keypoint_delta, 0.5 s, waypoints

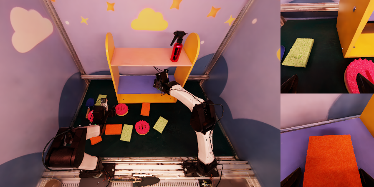R 188 634 617, 18 61 77, 97 1 -24, 96. L -243 716 446, 0 43 90, 100 2 -1, 98. Camera 799, 1 78 63, 100 -1 0

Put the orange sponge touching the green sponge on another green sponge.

R495478464498500503506498499 L491472493521511480522511505
